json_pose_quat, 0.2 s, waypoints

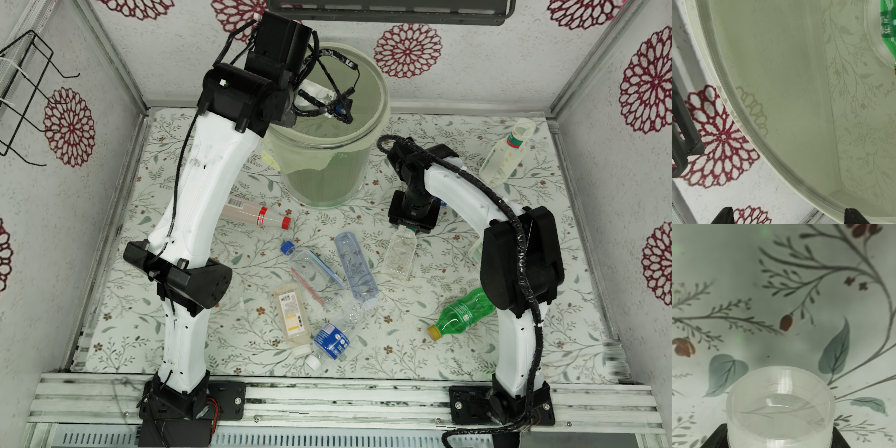R 376 -140 36, -3 -2 -100, -30 -95 3, 44. L 497 125 341, 76 0 -65, -63 23 -74, 53. Camera -25 38 860, 44 -1 -90, 1 -100 2
{"right": {"position": [0.376, -0.140, 0.036], "rotation": [0.012, 0.988, -0.152, -0.015], "gripper": 0.044}, "left": {"position": [0.497, 0.125, 0.341], "rotation": [0.328, -0.562, 0.714, -0.258], "gripper": 0.053}}

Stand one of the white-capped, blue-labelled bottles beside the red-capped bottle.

{"right": {"position": [0.391, -0.139, 0.076], "rotation": [0.002, 0.988, -0.152, -0.001], "gripper": 0.024}, "left": {"position": [0.475, 0.112, 0.347], "rotation": [0.299, -0.607, 0.677, -0.287], "gripper": 0.054}}
